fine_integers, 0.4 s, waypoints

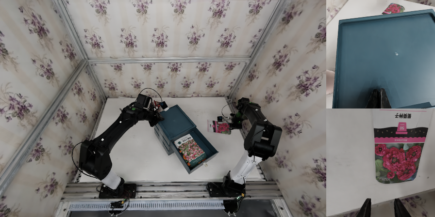R 364 -419 100, 13 1 -99, 97 -19 13, 28. L 341 52 233, 27 -69 -67, -93 -36 -1, 0. Camera -133 49 889, 65 0 -76, -1 -100 0
36437,-41905,9954,23617,19436,1591,2803,34121,5191,23280,20739,-14290,9299,0

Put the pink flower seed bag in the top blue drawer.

37050,-43029,8159,23537,19645,1441,2938,33850,5636,21970,21252,-14262,8673,0
